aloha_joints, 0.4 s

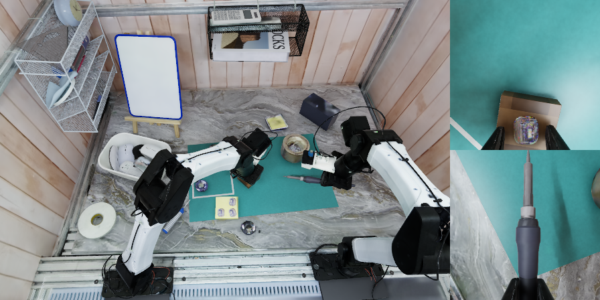R joints -2 74 56 -67 -14 -70, 225 -271 122, 11 26 -96, 93 -38 0, 15. L joints -49 123 92 -42 -3 -9, 312 -51 32, 22 -19 -96, -65 -76 0, 37. Camera -141 43 871, 56 -2 -83, -7 -100 -2
[-0.857, 2.146, 1.598, -0.729, -0.049, -0.161, 0.42, -0.041, 1.290, 0.986, -1.167, -0.253, -1.218, 0.17]

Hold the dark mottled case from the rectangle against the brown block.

[-0.855, 2.144, 1.592, -0.722, -0.042, -0.156, 0.41, -0.041, 1.290, 0.986, -1.167, -0.253, -1.218, 0.00]
